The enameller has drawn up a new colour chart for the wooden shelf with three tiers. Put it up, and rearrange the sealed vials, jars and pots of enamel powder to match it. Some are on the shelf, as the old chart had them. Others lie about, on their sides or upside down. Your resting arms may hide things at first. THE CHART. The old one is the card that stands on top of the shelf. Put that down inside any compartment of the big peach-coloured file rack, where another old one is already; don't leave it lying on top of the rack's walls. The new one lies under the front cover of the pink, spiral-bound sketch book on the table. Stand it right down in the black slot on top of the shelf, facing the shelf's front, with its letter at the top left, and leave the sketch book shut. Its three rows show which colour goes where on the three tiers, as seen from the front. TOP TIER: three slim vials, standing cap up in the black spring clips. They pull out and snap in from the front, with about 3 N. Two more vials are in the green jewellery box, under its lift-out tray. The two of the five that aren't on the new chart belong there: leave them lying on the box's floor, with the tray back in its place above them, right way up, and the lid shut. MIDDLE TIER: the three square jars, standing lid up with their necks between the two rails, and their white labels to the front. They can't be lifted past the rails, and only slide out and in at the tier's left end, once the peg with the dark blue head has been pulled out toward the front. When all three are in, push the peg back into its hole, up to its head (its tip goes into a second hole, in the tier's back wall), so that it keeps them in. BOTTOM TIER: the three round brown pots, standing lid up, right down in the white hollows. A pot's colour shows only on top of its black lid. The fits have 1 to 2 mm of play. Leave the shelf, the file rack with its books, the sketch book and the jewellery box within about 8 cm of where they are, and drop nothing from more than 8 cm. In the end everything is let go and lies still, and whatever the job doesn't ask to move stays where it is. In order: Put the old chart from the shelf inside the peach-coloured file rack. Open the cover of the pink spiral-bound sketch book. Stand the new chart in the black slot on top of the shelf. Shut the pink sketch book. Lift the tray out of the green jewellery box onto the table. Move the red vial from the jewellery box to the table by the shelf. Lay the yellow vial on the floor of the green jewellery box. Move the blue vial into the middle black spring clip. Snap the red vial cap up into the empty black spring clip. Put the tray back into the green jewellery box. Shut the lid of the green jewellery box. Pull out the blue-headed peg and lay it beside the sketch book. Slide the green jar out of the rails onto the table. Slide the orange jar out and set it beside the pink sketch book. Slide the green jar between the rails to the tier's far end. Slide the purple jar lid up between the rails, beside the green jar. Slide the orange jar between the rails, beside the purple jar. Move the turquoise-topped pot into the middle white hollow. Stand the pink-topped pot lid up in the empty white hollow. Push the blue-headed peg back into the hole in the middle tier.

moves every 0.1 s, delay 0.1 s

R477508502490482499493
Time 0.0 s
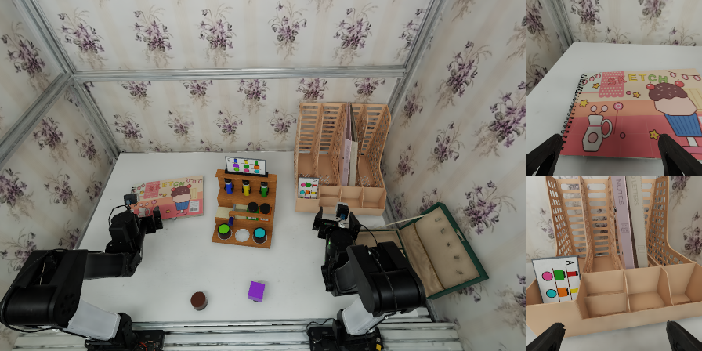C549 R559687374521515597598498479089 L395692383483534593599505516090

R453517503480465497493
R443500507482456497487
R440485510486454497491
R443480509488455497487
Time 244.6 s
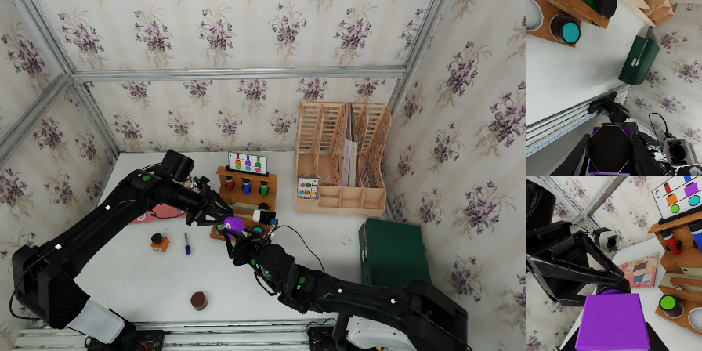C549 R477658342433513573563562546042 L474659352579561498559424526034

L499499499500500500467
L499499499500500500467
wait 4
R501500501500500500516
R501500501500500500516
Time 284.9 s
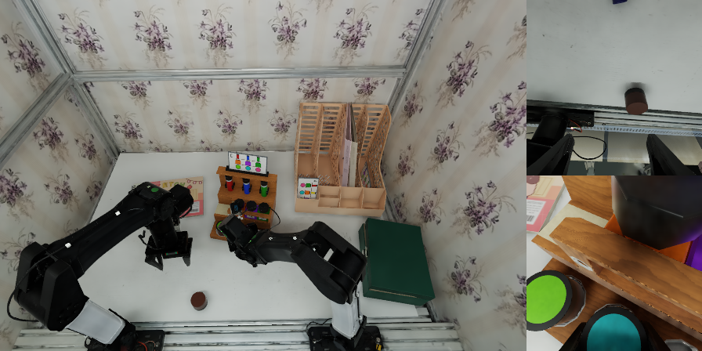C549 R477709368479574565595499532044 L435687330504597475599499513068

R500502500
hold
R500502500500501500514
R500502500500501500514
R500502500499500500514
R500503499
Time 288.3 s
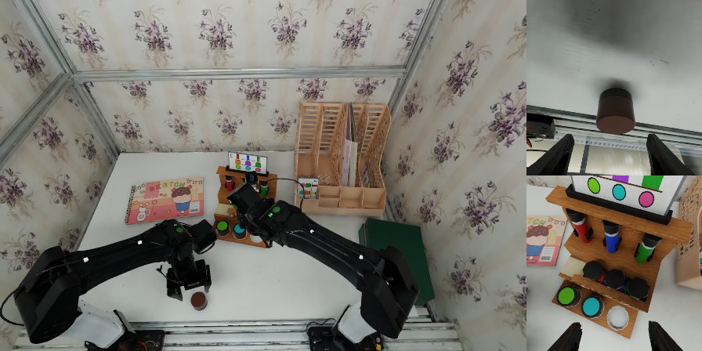C549 R491669366487573567598499521058 L447704315507597475596500528068

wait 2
L508509501502500498500
L515520501504499496500
L513528497503499497500
L505534492500499499500
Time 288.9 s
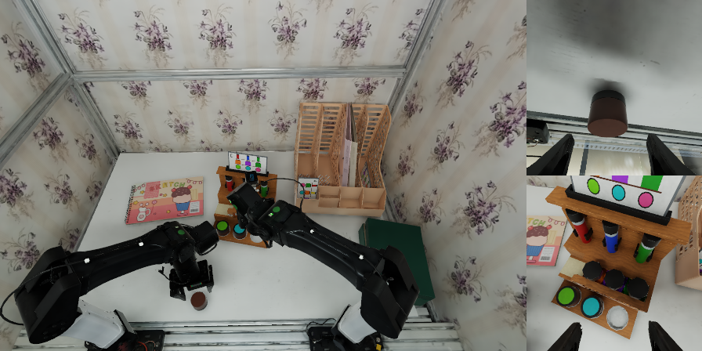C549 R491669366487573567598499521058 L450706315509597478596497527068

L499530491498499502500
L496526490497500503500
L497517493498500503500
L497512495
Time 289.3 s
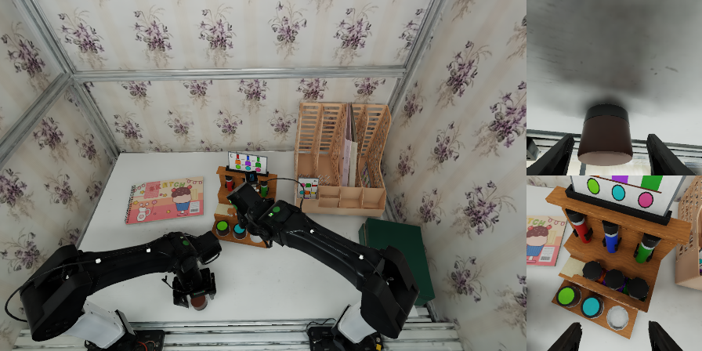C549 R491669366487573567598499521058 L450713312509597477596498527068

L497509497
L496508497498499502500
L495508496498500503500
L494508496497500503500
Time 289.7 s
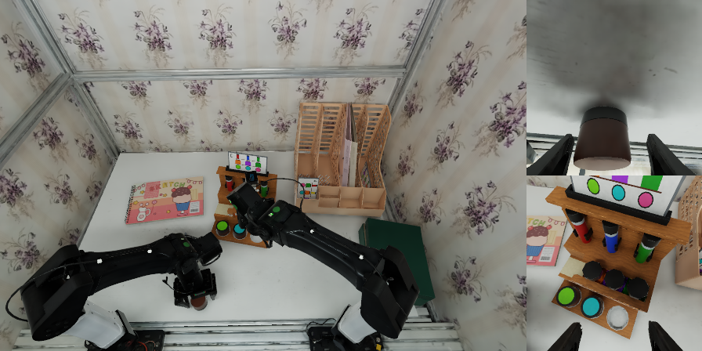C549 R491669366487573567598499521058 L450714312509597478596497527068

L495507496498500503500
L497505498
L499502500500500500460
L499501500500500500460
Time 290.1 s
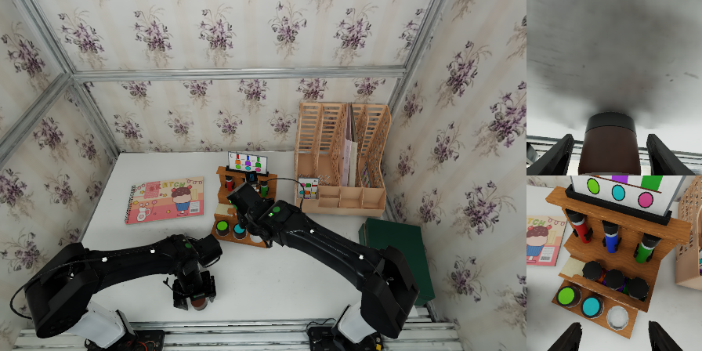C549 R491669366487573567598499521058 L449715311507597476596500527059

L499500500500500500460
L499500500500500500460
L499500500500500500460
L499500500500500500460
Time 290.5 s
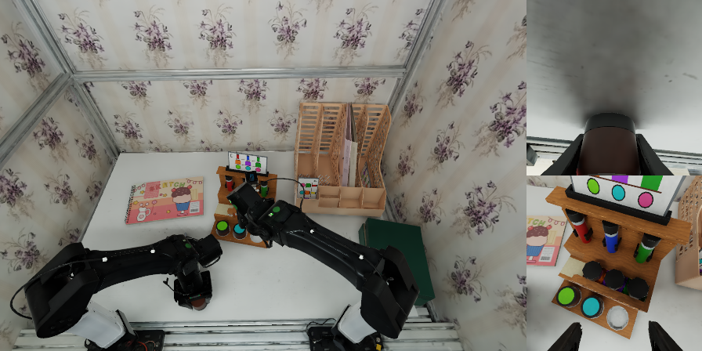C549 R491669366487573567598499521058 L449715311507597476596499527044

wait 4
R500505481484497510500 L493492495498500503490
R500510463468494520500 L487484491496499507490
R506504456461493527500 L497469503504498503490
R511495453460494531500 L511456520514497497490
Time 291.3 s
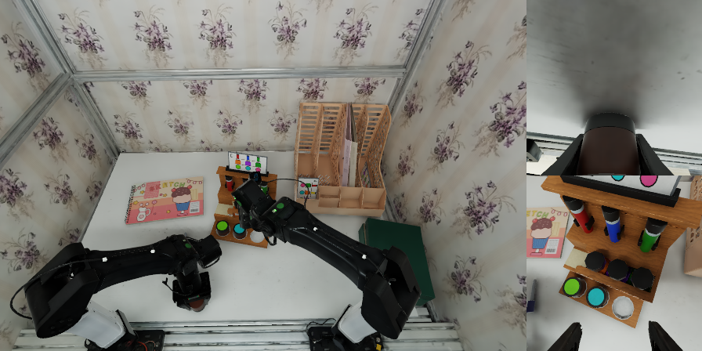C549 R492671363479580556597511520058 L447715310505596474596503527044

R512488453461494532500 L534450539530498486490
R510487453462493532500 L548451547540499480490
R510487453463493532500 L551456545543499478490
R510486452463492532500 L555455547545498476490
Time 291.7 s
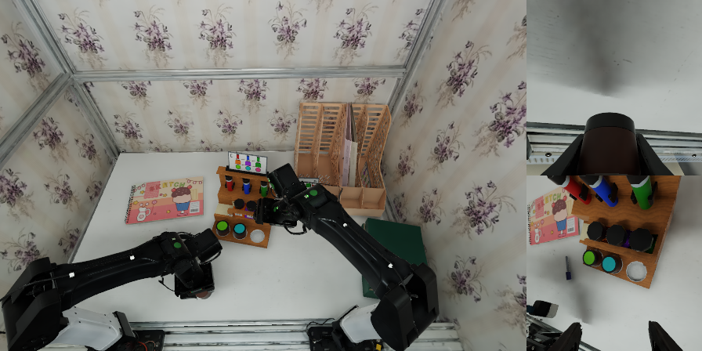C549 R500668355455585529589545509058 L456702317517599497596485524044

R512484454464493532500 L555453548546498475490
R513484456466493532500 L554451546546498474490
R511487469472497529500 L554445546547497472490
R509491482476500526500 L556438545548497470490
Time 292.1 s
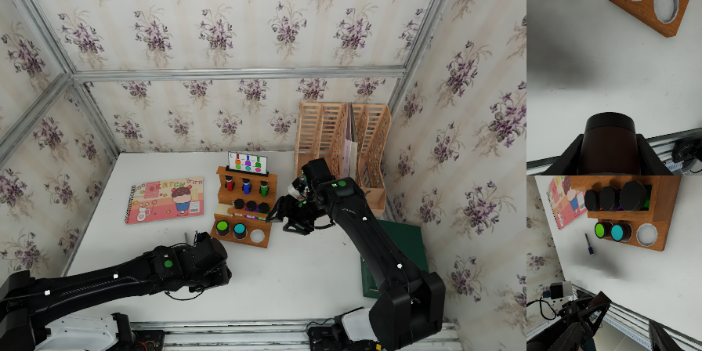C549 R507665348433574506573568489058 L470694325536588532591459510044

R496505483481498518500 L555432543548498468490
R486517480485496511500 L554428540548498468490
R483515479490495507500 L549427536546498468490
R486507485494496506500 L545429532545498469490
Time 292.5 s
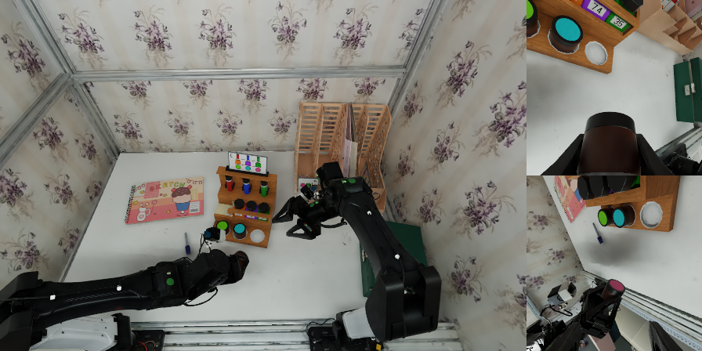C549 R509667345423564497563574476058 L483685333554560559580441487044

R492499492497498506500 L539435529541498472490
R494498493498498506500 L535437526539498473490
R494499491497498505500 L531454522531498479490
R494499491497498505500 L526471519524499485490
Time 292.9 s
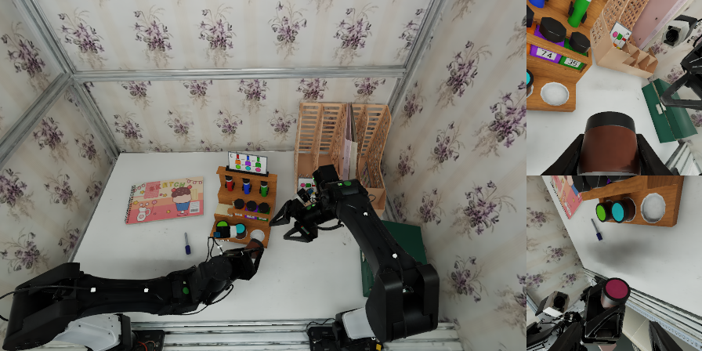C549 R508668345423563495562574476058 L494679340563530572569437466044

R495499492497498504500 L516474512517498488490
R497498494498498503500 L509471508512498489490
R498498496 L505465505509498488490
R499499497 L504467506508498489490
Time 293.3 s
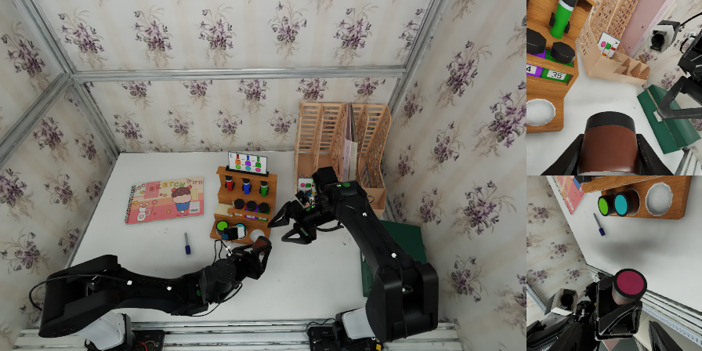C549 R506667343420560493560576474058 L498680342564520574567439458044

R500500497 L503471505506498490490
R501501498 L503473504506498491490
R501501498 L503476504505498492490
L503480503504499493490
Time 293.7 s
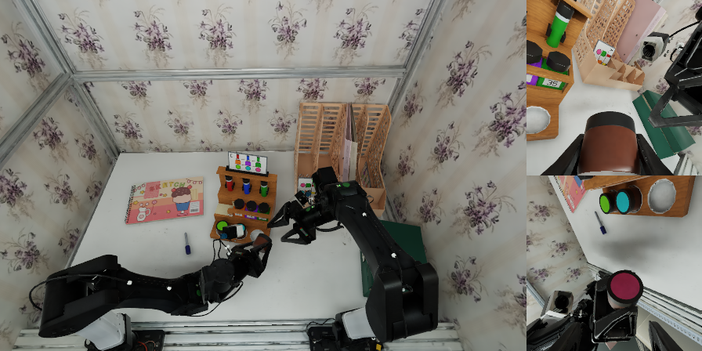C549 R506667343420559492559576474058 L498677343564515575565438456044

L503484502502499495490
L503489501501500496490
L502493501
L501497500
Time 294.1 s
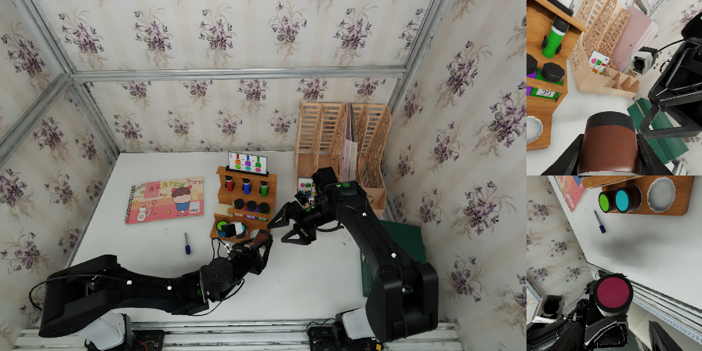C549 R506667343420559492559576474058 L499673343564509576563436455044

hold
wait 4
R491505506502502500500
R481509511503504500500
R476514509502504500500
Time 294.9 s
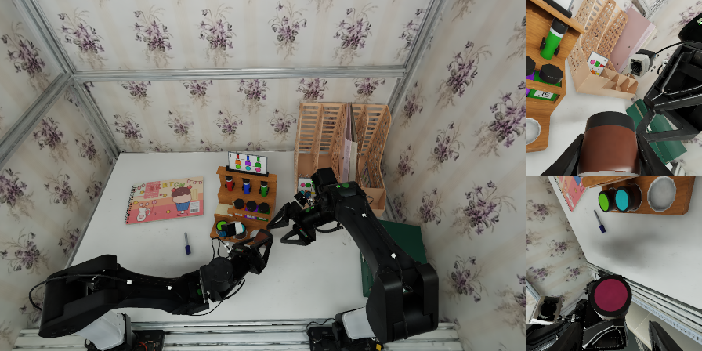C549 R505668342420559491560576475058 L499672343564509576562436455044

R476515508502503500500
R482512505501502500500
R486509503501501500500
R492504505
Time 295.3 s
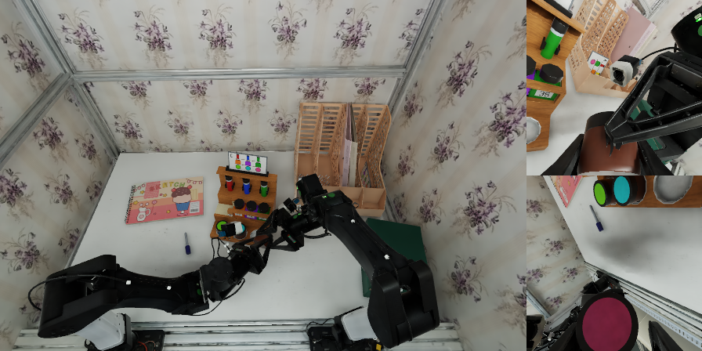C549 R497674340420559489560576474058 L499672343564509576563436455044

R496502507
R499501508502503500500
R499501507502502500500
R500501506
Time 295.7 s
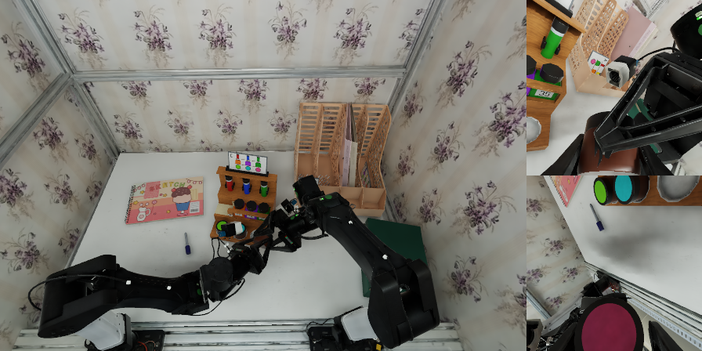C549 R497674340420559489560576474058 L499672343564509576563436455044

R500500506
R500500506
R500500504
R500500503500501500460
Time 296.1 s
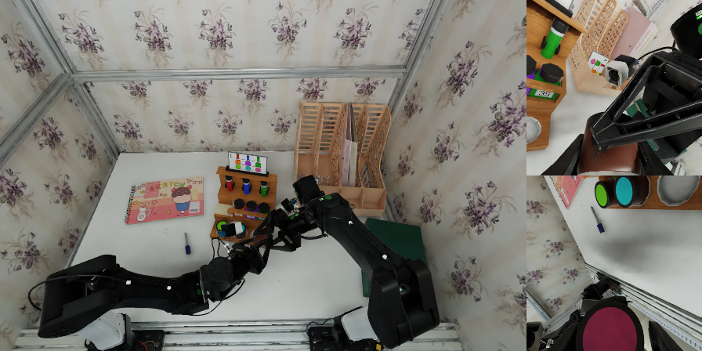C549 R496674341420559491560576474058 L499672343564509576563436455044

R500500502500501500460
R500500501500501500460
R501500501500501499460
R501501501500501500460
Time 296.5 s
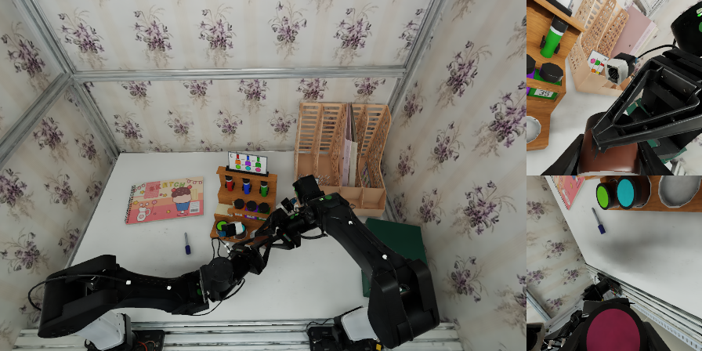C549 R496674341420559491559576475044 L499673343564510576562436455044

hold
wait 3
L500499500501500500517
L500500500501500500517
L499500500501500500516
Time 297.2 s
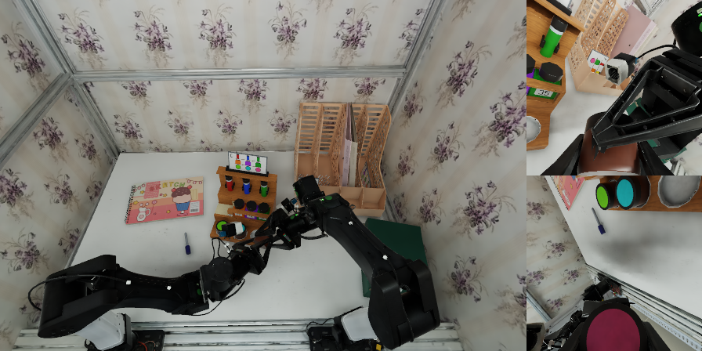C549 R497675342420560492560576473044 L499672343564509576562436455059

R499498499
R499497498 L499503500
R499497498 L499503500
R499497498 L498504501500499502500
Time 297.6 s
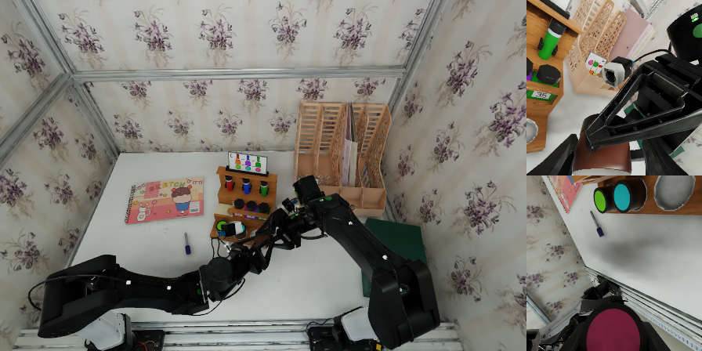C549 R497675342420560493560576473044 L499672343565508576561435455060

R499498498 L497504501
R499498498 L490510494498497504500
R499498498 L482515488497496507500
R501501505504500498490 L466527476493496513500
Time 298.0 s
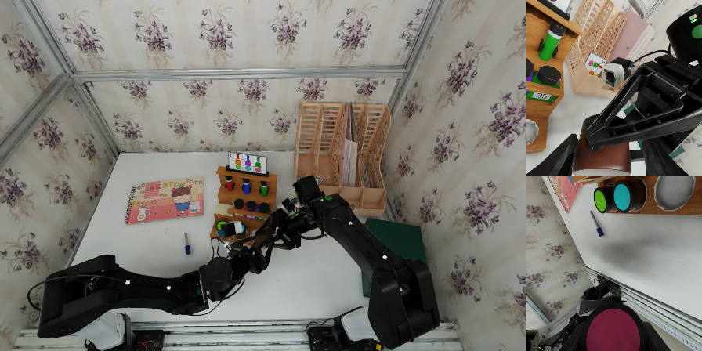C549 R497675342420560492560576474044 L498671342564508576562436455060

R504505511507501494490 L455539468489496518500
R505511522518502486490 L443542474484493522495
R505516532529502479490 L436542484480489525495
R502517537537501474490 L432540492478487527492
